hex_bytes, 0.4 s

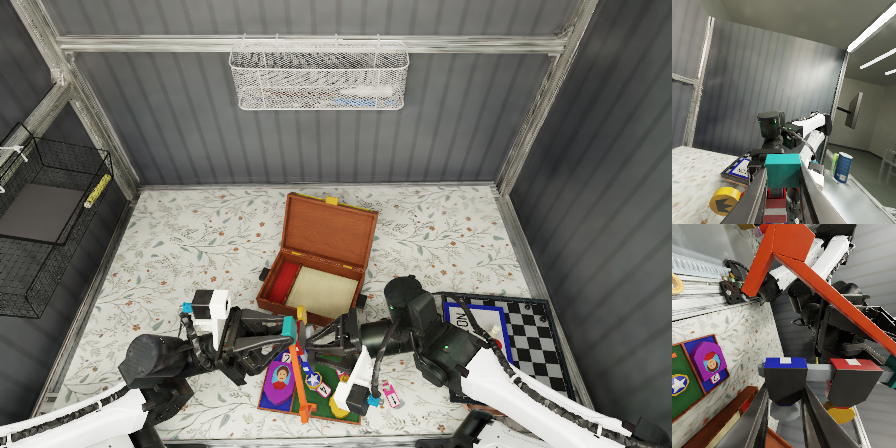R -40 640 251, -97 25 -7, -26 -94 22, 33. L -77 544 242, 92 -38 9, 0 -22 -97, 31. Camera 882, 0 77 63, 100 0 0

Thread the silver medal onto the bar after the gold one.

80A7FD803800800800FFF8018017FE800800800FFF
